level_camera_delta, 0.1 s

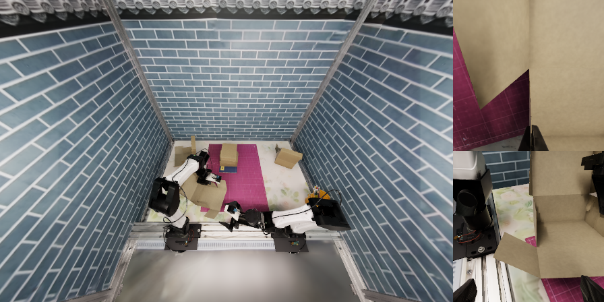R -6 759 188, -90 33 29, 31 0 95, 93. L -108 786 383, 29 95 -8, -31 1 -95, 2. Camera 884, 1 76 64, 100 -1 0

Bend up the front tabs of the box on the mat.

R500500500500500500501 L501492498495502492499
